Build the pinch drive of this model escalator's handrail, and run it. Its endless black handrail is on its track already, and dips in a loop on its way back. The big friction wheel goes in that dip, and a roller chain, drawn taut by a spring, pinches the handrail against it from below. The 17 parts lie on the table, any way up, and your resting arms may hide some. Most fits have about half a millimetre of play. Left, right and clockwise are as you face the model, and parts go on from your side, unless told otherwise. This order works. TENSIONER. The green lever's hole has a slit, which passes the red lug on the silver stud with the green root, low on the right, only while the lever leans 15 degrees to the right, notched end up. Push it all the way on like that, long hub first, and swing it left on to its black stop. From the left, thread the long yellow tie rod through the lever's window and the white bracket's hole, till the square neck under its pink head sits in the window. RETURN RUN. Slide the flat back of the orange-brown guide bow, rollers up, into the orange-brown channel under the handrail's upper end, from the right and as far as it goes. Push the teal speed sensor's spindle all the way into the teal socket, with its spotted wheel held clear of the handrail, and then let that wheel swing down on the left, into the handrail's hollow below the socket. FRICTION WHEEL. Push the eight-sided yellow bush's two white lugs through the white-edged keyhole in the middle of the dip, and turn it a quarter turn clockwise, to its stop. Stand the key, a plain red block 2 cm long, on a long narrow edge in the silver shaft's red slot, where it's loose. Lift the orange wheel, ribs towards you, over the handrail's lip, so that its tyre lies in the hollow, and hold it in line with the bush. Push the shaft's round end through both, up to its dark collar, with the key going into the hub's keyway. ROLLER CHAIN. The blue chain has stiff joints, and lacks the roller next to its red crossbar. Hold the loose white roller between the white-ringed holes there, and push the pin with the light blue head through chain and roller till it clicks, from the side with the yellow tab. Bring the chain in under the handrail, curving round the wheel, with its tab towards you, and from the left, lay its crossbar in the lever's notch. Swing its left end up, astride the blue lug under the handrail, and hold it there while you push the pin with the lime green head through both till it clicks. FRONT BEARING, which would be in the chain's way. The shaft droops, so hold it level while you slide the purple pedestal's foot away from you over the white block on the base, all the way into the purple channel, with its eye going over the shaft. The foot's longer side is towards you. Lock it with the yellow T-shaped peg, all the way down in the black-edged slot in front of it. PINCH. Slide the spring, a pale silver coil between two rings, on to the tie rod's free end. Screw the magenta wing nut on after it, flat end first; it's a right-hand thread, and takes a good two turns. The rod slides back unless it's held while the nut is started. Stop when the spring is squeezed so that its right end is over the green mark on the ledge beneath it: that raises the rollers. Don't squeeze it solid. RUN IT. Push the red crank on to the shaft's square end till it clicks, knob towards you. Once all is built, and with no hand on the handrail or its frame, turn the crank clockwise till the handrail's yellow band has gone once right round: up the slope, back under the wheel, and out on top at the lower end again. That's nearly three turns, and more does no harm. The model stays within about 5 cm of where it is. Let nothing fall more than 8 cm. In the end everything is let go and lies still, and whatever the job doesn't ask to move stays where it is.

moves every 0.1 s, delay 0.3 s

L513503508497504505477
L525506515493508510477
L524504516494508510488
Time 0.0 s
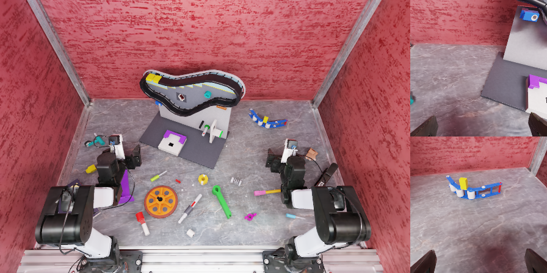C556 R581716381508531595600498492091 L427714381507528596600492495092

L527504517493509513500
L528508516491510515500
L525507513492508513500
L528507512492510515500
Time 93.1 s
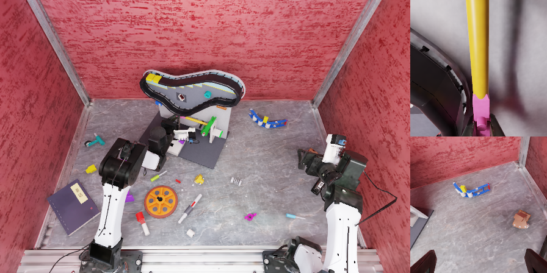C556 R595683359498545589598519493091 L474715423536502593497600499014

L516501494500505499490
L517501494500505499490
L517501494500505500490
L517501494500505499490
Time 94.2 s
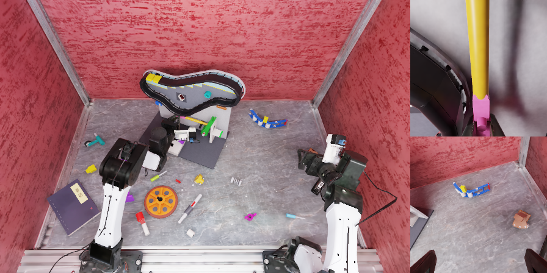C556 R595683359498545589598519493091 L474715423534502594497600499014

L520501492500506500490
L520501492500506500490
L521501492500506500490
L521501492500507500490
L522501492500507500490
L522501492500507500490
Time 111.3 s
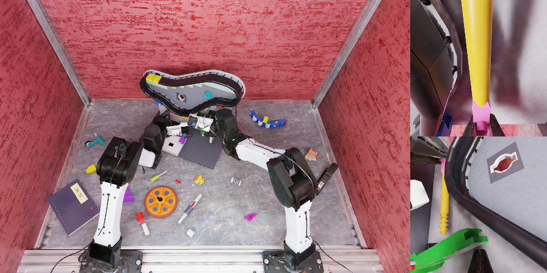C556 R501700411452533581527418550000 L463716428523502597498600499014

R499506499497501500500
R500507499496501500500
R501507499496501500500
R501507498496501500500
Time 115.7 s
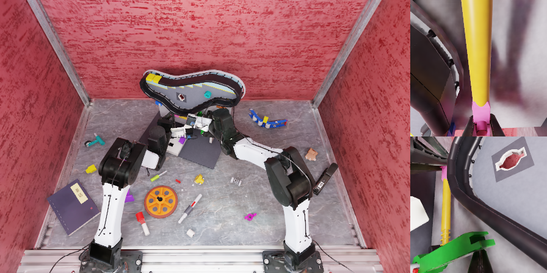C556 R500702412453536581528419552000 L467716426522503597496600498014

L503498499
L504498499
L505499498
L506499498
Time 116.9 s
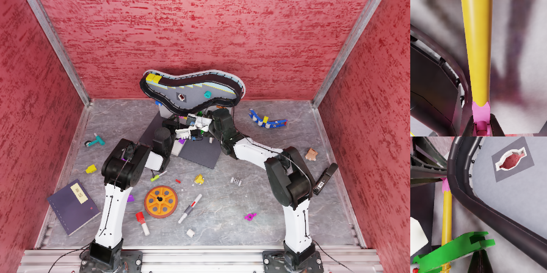C556 R500702412453536581528419552000 L472716424522503597496600498014

L505500498
L503500498
L502500499
L501500499
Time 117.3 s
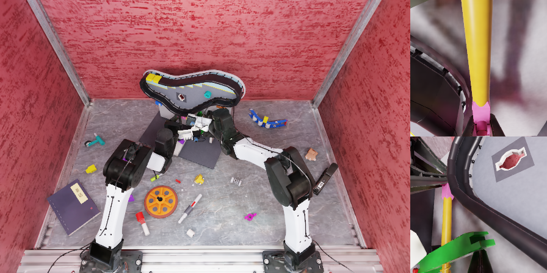C556 R500702412453536581528419552000 L475716423523503597496600498014

L502500499
L503500499
L502500500
hold
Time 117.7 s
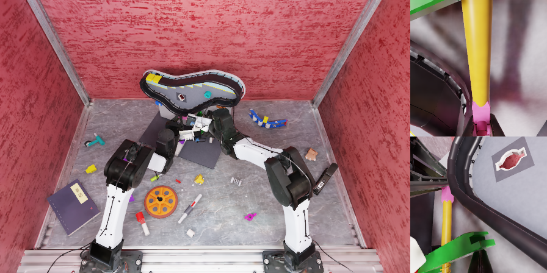C556 R500702412453536581528419552000 L476716422522503597496600498014

hold
hold
hold
hold
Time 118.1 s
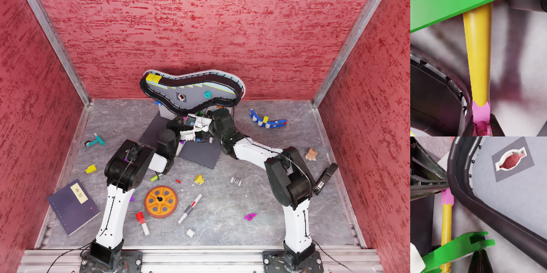C556 R500702412453536581528419552000 L477716422522503597496600498014

R501498498 L500500500
R503496496 L501500500
R503496496
R503494494 L502500500500499499490
R504492492 L503500499
R505492492 L503500499
R506490490 L504500499
R506487489 L503500500
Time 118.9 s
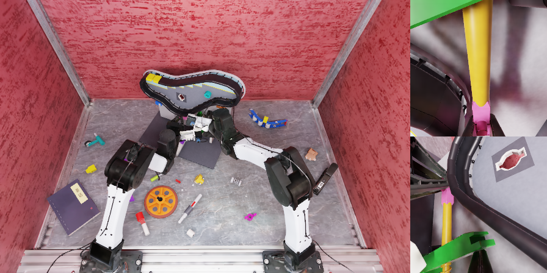C556 R500702412453536581528419552000 L477716422521503598496600498014

R506485490 L503500500
R508481491 L503500500
R509479491 L503500500
R510480492 L503500500
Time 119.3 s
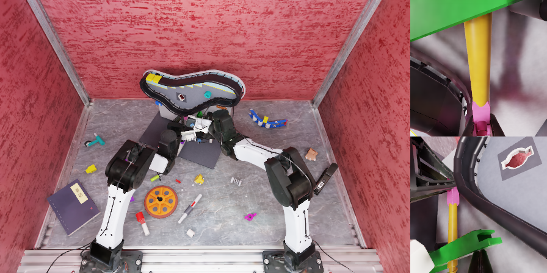C556 R500704411453537580527419553000 L477716421521503598496600498014

R511479492 L503500500
R511479492 L503500500
R511481493 L502500500
R511480492 L503500500
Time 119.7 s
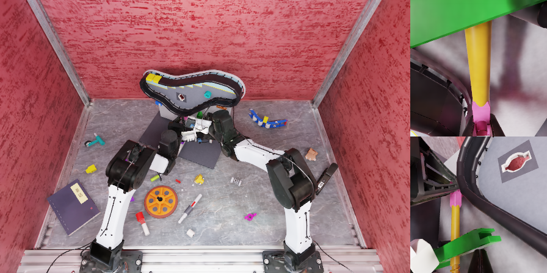C556 R500702409453538580526420553000 L478716421521503598496600498014

R511479491 L503500500
R511481492 L502500500
R511480492 L503500500
R512480492 L503500500
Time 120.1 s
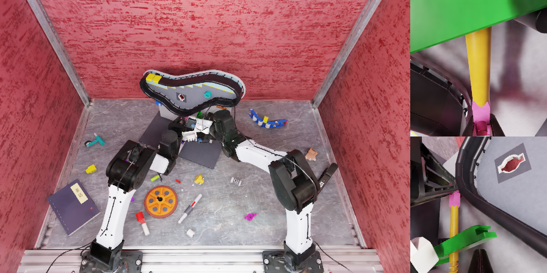C556 R500701407453538580526420553000 L478716421521503598496600498014

R511482493 L503500500
R511481492 L503500500
R512480492 L504500500
R512482492 L504500500
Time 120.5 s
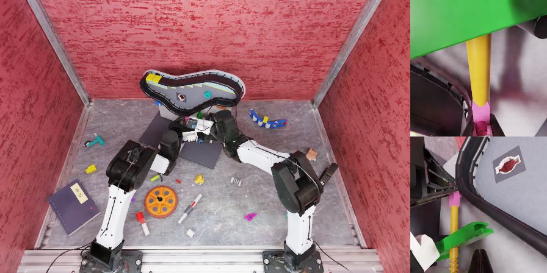C556 R501699406452537580526420553000 L479716421521503598496600498014

R512481492 L505500500
R512481492 L505500500
R511483492 L503500500
R511482492 L504500500
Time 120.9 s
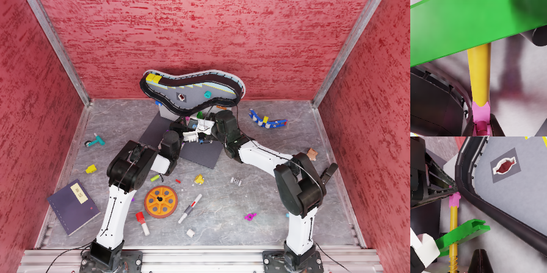C556 R502697405452537580526420553000 L480715420521503598496600498014

R512482491 L505500499
R512483492 L505500500
R511484494 L506500499
R510485496 L507500499
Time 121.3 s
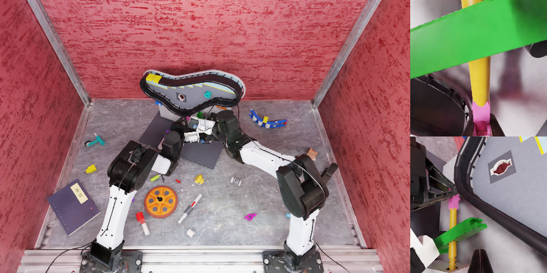C556 R502696404452537580526420553000 L481715420521502598496600498014

R510487496 L506500499
R510487496 L507501499
R509487496 L508500499
R508487498 L508500499
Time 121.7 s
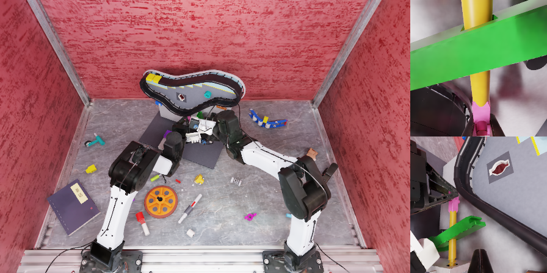C556 R503695403452537580526420553000 L483715419521503598496600498014

R507491500 L509501498
R505498501 L507501499
R503503501 L507500499
R502504501 L506500500
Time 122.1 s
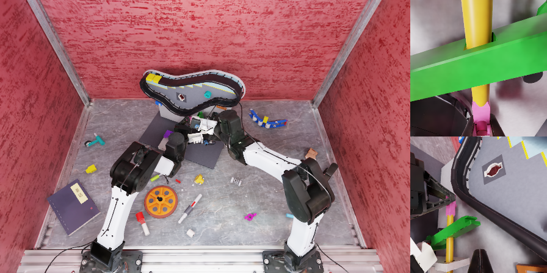C556 R504691401452535580527419552000 L485715418521503598496600498014

R501503501 L506500500
R501502501 L505500500
R501502501 L505501500
R501502501 L505501500
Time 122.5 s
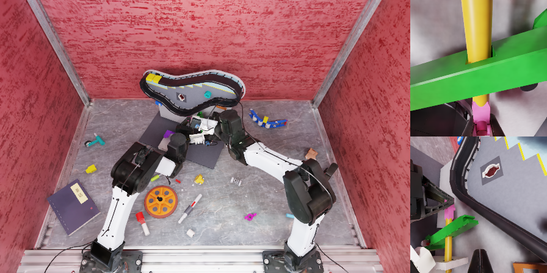C556 R504691401452535580527419552000 L486715418520503598496600498014

R501502501 L506500500
R501501501 L505501500
R501501501 L506501500
L506501500
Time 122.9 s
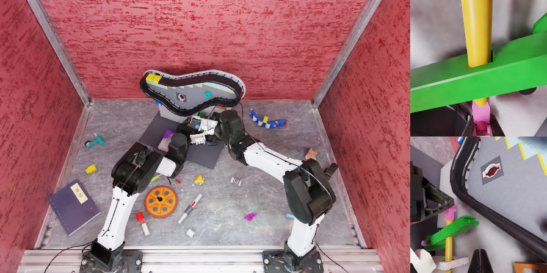C556 R504691401452535580527419552000 L487715417520503598496600498014

L506501500
L506501500
L506501500
L506501500
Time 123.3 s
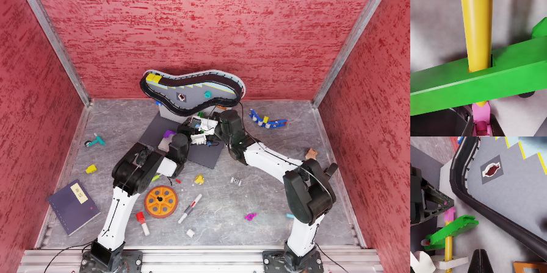C556 R504691401452535580527419552000 L488715417520503598496600498014

L506501500
L506501500
L506501500
L507501500
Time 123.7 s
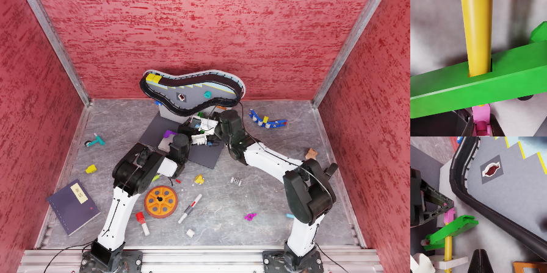C556 R504691401452535580527419552000 L488715417520503598496600498014

L507500500
L507501500
L507501500
L508501499
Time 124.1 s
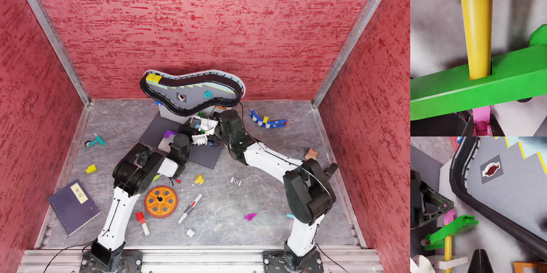C556 R504691401452535580527419552000 L489715417520503598496600497014

L509501499
L511501499
L511501498
L511501499
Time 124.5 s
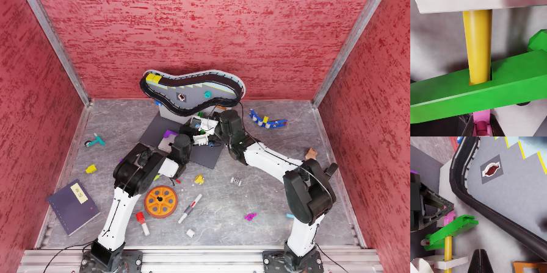C556 R504691401452535580527419552000 L490715416520503598496600497014

L509501499
L509501500
L508501500
L508501500
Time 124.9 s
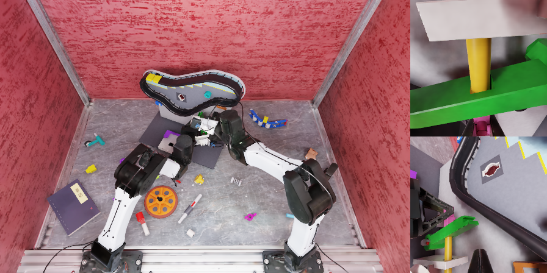C556 R504691401452535580527419552000 L491715415519504598495600497014

L508501500
L507501500501502498490
L507501500501502498490
L507501500501502498490
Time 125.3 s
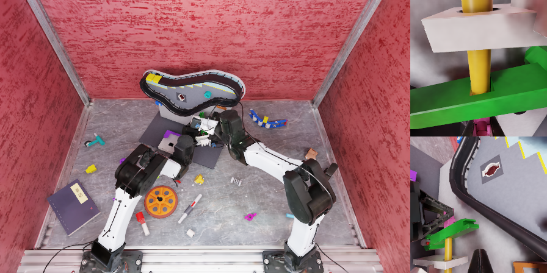C556 R504691401452535580527419552000 L492715415519504598495600497014

L507501500501502498490
L506501500
L503500501
hold
hold
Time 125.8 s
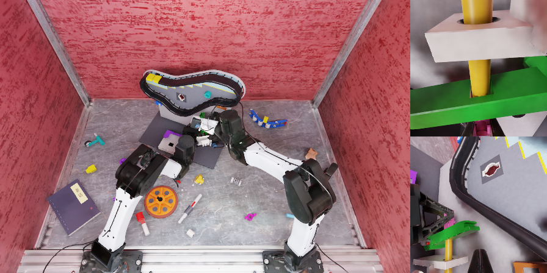C556 R504691401452535580527419552000 L493715415520504598495600497014

hold
hold
L498499501
L498499501
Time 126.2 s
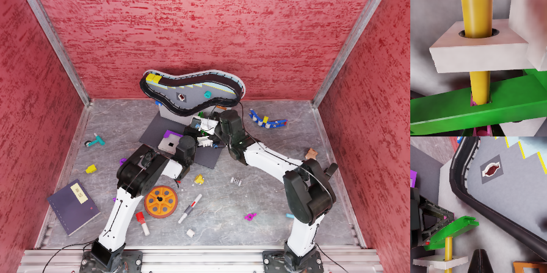C556 R504691401452535580527419552000 L494716415521503598497600497014

hold
L499499501500500500514
L500499500500500500511
L500499500500500500509
L499505499
L498507498498499502500
